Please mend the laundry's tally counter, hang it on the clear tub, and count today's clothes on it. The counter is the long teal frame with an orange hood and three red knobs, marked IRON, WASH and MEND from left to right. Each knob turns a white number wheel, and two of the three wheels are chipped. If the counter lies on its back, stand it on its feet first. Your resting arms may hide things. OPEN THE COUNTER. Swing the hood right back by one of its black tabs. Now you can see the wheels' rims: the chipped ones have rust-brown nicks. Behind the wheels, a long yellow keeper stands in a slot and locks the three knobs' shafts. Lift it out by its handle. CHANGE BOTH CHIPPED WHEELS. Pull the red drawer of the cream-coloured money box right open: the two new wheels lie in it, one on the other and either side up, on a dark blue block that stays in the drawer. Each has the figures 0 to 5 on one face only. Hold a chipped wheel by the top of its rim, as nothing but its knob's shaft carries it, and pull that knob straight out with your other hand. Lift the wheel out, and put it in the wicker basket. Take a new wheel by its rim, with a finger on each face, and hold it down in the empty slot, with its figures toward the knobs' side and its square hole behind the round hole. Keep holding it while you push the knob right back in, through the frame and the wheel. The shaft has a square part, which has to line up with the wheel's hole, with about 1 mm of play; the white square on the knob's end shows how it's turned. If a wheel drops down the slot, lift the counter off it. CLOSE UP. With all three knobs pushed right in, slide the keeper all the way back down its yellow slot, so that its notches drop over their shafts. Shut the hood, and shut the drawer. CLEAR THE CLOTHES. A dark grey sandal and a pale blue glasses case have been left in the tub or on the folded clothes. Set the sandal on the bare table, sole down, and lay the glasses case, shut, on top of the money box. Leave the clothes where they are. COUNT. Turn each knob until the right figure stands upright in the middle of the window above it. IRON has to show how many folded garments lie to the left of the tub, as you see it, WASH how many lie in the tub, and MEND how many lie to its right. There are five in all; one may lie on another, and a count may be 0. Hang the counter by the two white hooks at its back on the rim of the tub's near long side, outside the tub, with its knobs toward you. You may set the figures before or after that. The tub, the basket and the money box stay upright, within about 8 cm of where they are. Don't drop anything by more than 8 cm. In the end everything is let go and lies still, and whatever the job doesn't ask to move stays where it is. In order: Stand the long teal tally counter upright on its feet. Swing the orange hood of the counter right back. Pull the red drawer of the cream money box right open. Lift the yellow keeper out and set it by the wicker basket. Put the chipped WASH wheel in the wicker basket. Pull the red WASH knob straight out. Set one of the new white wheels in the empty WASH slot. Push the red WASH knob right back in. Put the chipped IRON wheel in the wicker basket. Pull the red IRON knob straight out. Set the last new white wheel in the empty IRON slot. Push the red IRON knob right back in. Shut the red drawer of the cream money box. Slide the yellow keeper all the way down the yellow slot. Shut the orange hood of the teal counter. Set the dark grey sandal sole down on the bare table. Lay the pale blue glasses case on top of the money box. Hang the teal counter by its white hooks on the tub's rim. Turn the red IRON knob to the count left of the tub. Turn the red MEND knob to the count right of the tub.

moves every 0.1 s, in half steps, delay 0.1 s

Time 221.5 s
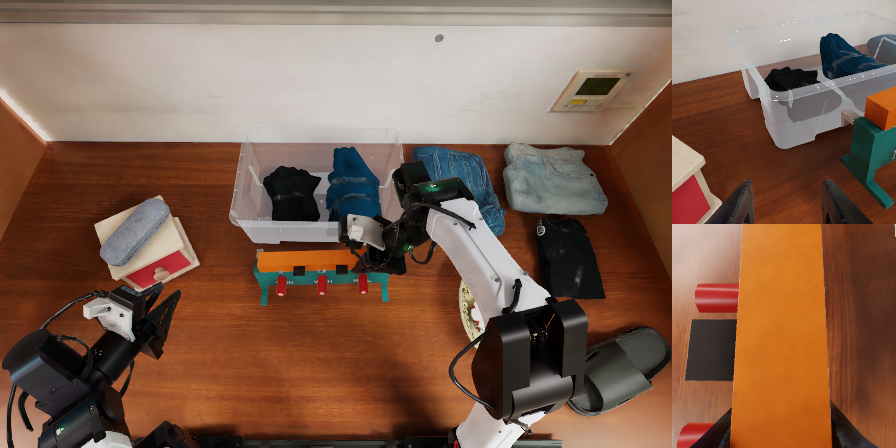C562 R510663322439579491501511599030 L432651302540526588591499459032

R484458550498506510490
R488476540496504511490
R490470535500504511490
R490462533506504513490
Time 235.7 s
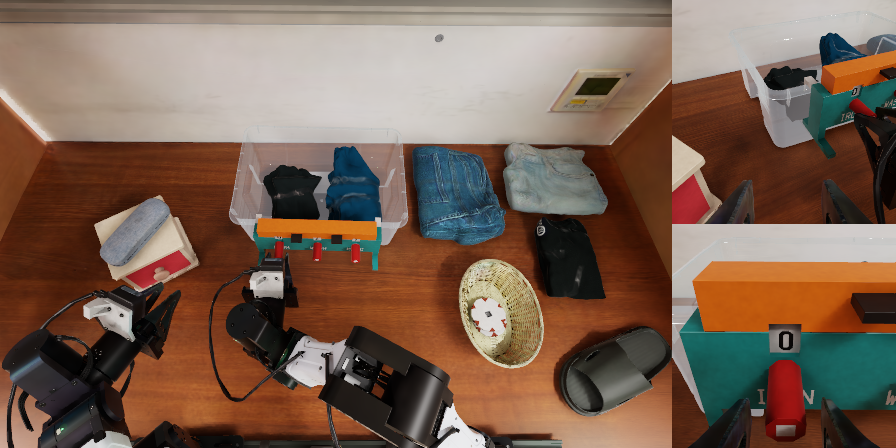C562 R471675325503514599600496497031 L432651302540526588591499459032

R540504461498504506500
R566500483500506519500
R597488497501506543500
R616480503503504563500
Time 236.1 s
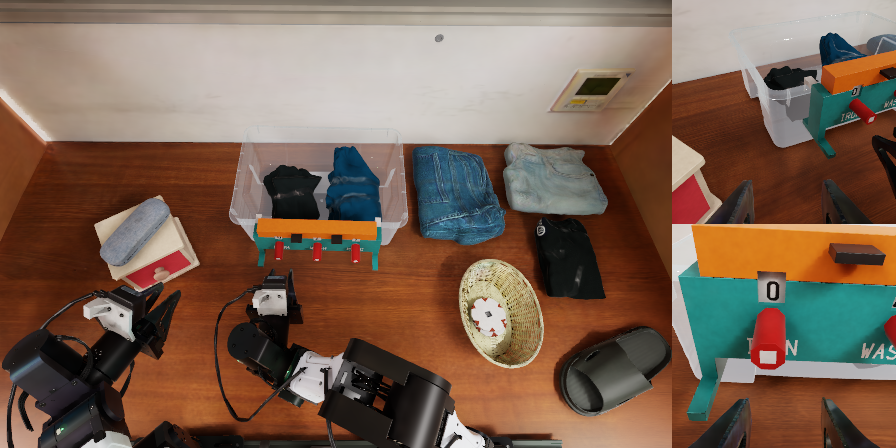C562 R479678321504515599600499496031 L432651302540526588591499459032

R597478503504498565500
R564480500505492563500
R525488494501490543500
R508492495499490527500
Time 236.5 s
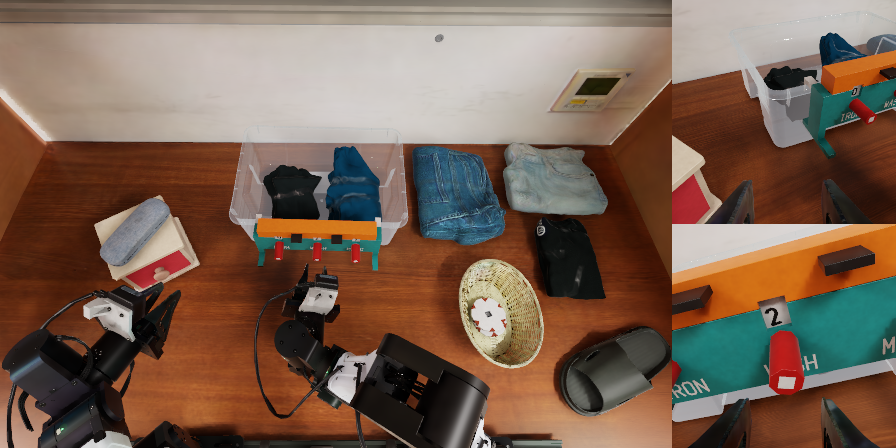C562 R493676322504513599596527493031 L432651302540526588591499459032

R501488496500492519500
R504488495500494513500
R506490496500496511500
R508490496501496509500
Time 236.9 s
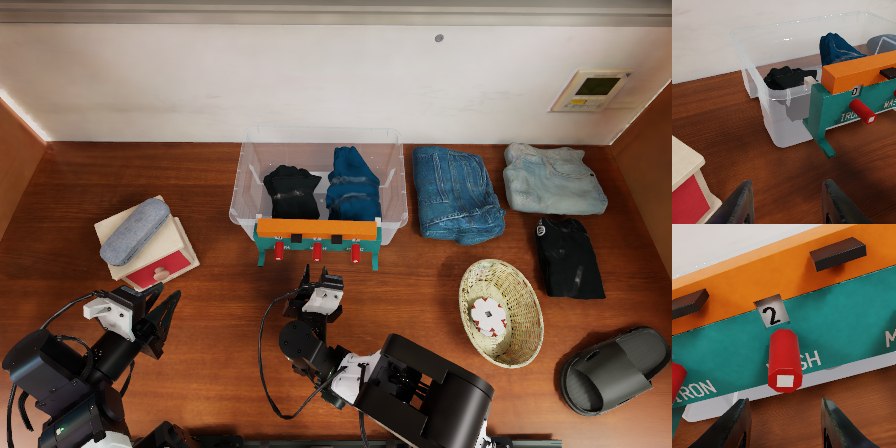C562 R492675322501513599595531495031 L432651302540526588591499459032

R505492498500496506500
R503494499
hold
hold
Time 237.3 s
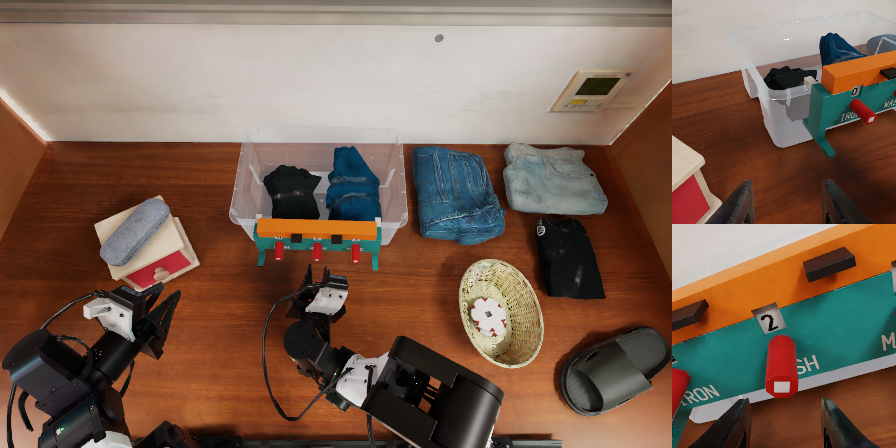C562 R493674321499513599594535496031 L432651302540526588591499459032

hold
hold
hold
R502502518502502501500
R502502535
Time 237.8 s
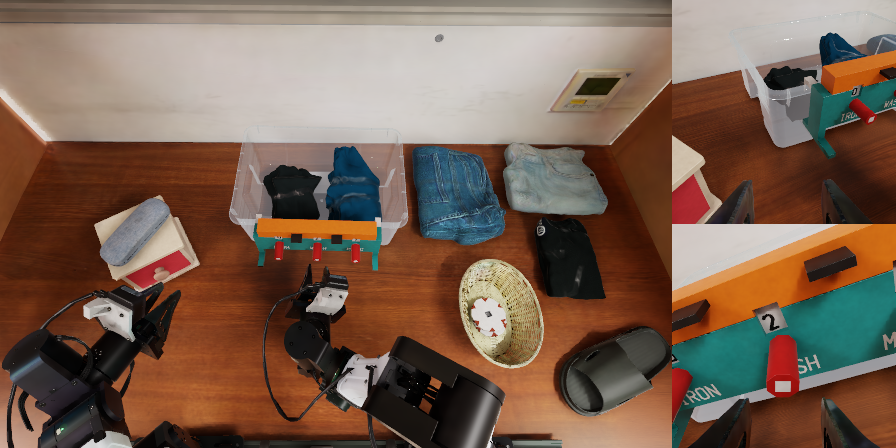C562 R493674322499513599594535496031 L432651302540526588591499459032

R498504546
R486506550
R478506537
R484508526
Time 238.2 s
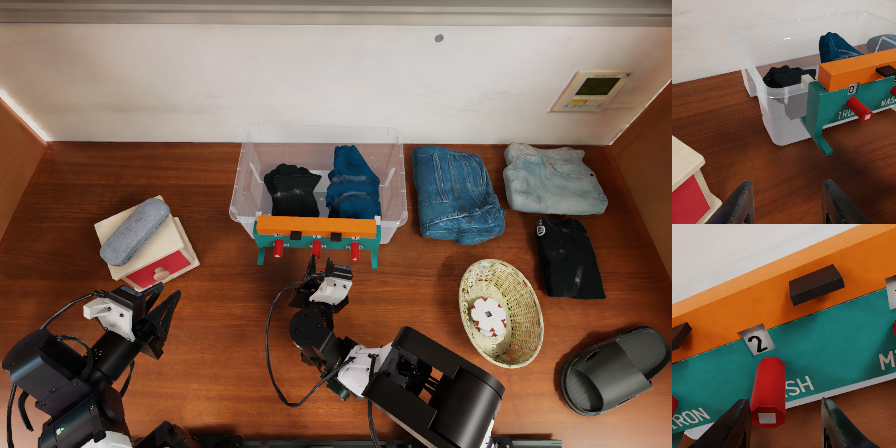C562 R494673327500512599593537495031 L432651302540526588591499459032

R488510517500500494478
R491512514499500491478
R493514512500502511490
R496514511501502532500
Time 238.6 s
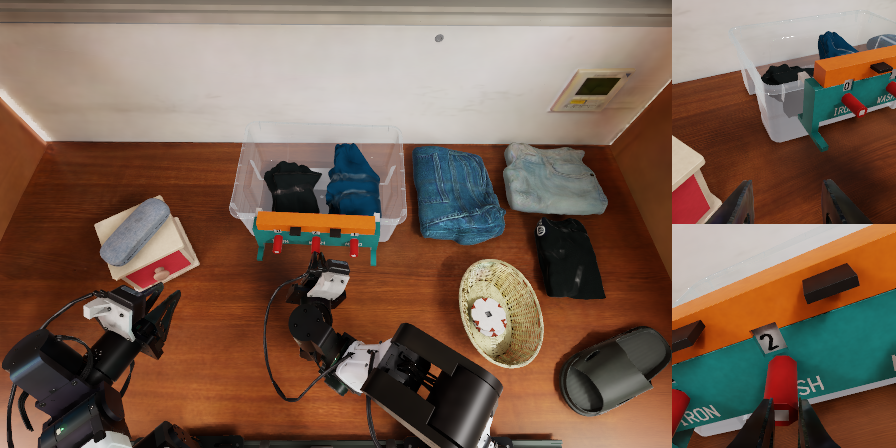C562 R493673328498512599593538497010 L432651302540526588591499459032

R496514511500502530500
R498514510498502518500
R499516508497500508500
R499516508
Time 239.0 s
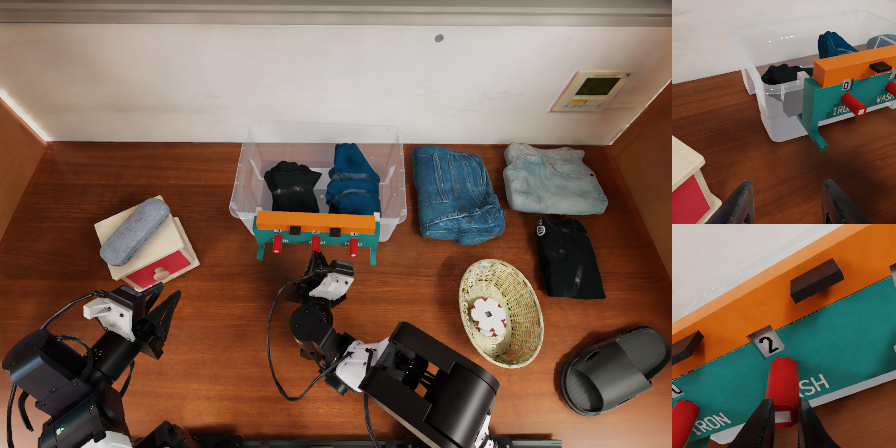C562 R493672328498511599587549497010 L432651302540526588591499459032

R497516508498500499522
R497516508498498499522
R496516488499498497510
R488506464
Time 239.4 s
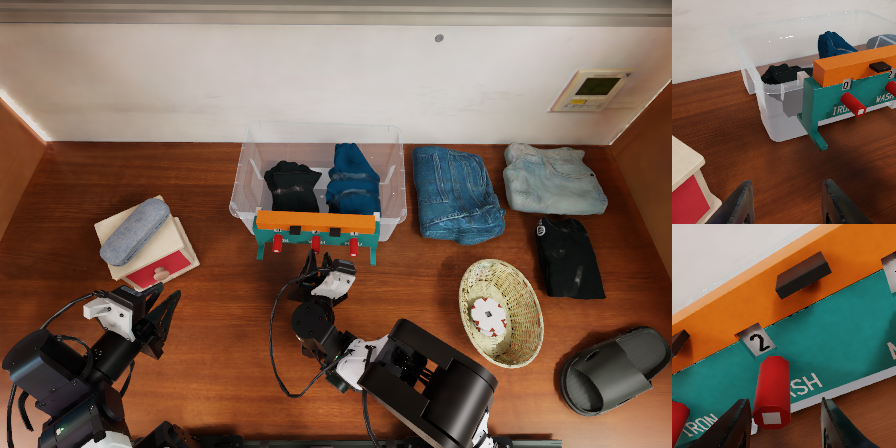C562 R493674330498512599587549496031 L432651302540526588591499459032

R490504450499498502500
R492504440499500504500
R509494458501506492500
R520486475504510478500
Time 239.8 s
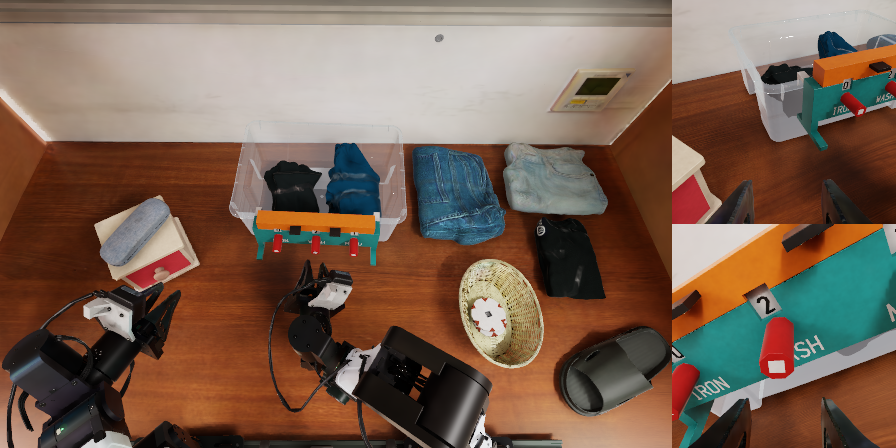C562 R491677323495513599587549498031 L432651302540526588591499459032

R534482489504512446500
R541486492504512418500
R548486492501512396500
R551486493500512383500
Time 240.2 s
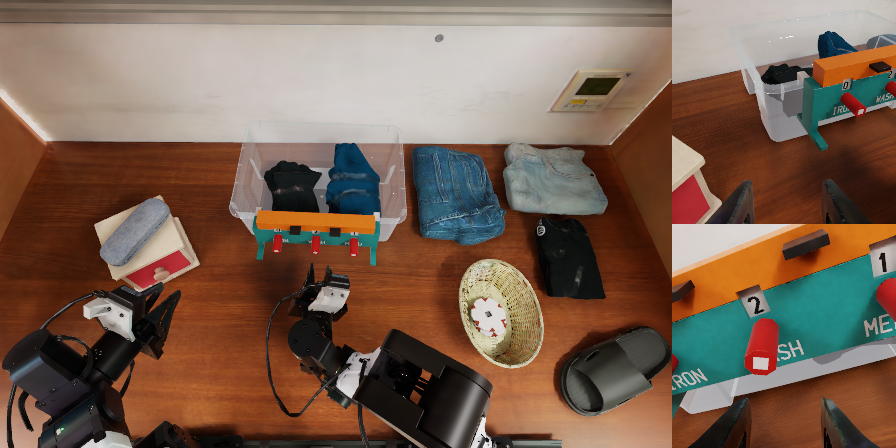C562 R495676323502513599598521496031 L432651302540526588591499459032

R553486494496512375500
R556484497493514372500
R557486495489514371500
R556486493485516371500
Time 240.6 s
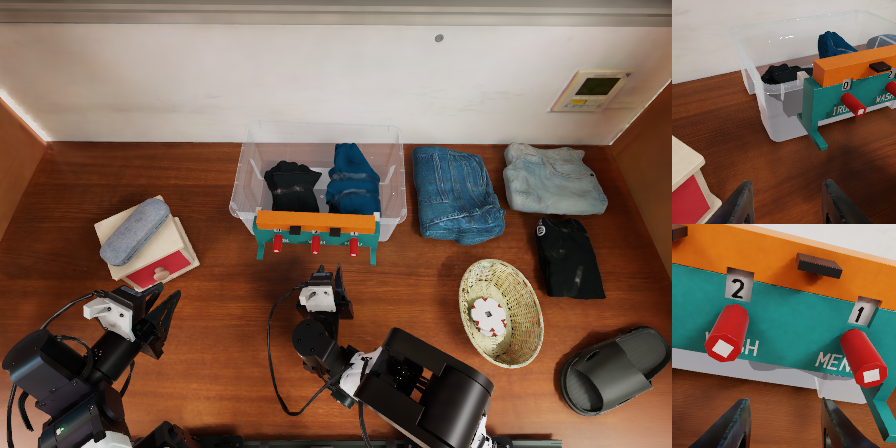C562 R501676323512511599592462493031 L432651302540526588591499459032

R555488490481516370500
R555488490477516370500
R548488490477516386500
R542486490480514401500
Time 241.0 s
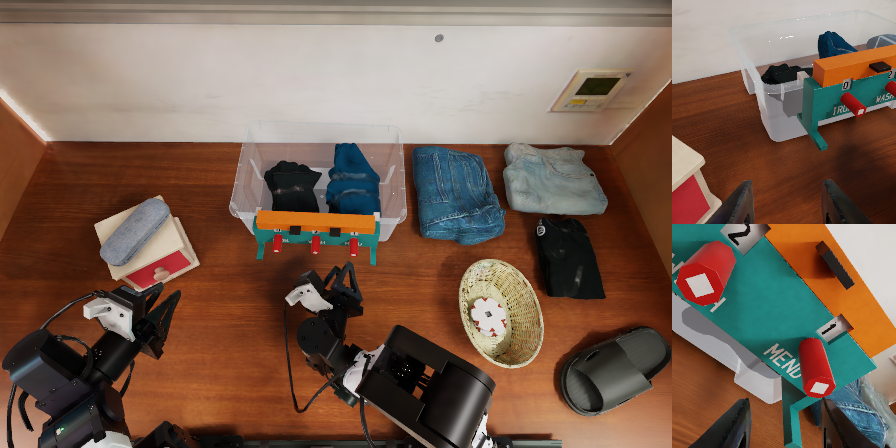C562 R508676323523509597553415495031 L432651302540526588591499459032

R529486489488510434500
R523492489492508459500
R516496491495508477500
R514496490498506487500
